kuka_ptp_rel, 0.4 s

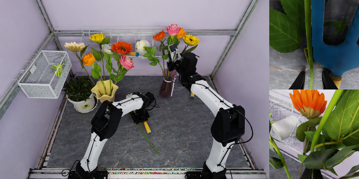R joints 16 108 97 5 -1 -18, 573 -137 344, 95 29 -12, 31 -90 29, 4. L joints -41 127 97 -60 0 -61, 317 34 13, -1 0 -100, 35 -94 -1, 27. Camera -139 64 889, 64 0 -77, 0 -100 0

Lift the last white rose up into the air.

R: PTP_REL {A1 -0.04, A2 -0.15, A3 -0.16, A4 0.10, A5 -0.06, A6 -0.01}
R: GRIP(0.0)
L: PTP_REL {A1 0.08, A2 0.04, A3 0.07, A4 0.00, A5 0.00, A6 0.08}
L: GRIP(26.4)
